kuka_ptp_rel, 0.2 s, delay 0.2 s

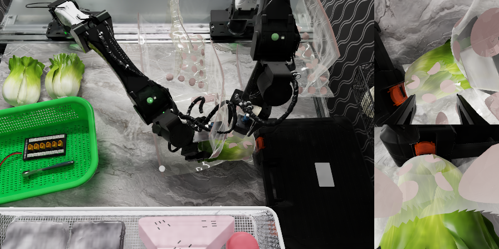R joints 40 160 140 -24 -32 -30, 464 194 42, 14 80 -59, 99 -15 3, 75. L joints -2 102 72 -31 13 21, 432 260 109, 46 -23 -86, -43 -90 1, 57. Camera 677 113 716, -38 0 -92, 1 100 0

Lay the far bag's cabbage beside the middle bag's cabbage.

R: PTP_REL {A1 -0.16, A2 -1.00, A3 -1.65, A4 0.56, A5 -0.09, A6 -0.11}
R: GRIP(68.1)
L: GRIP(57.3)
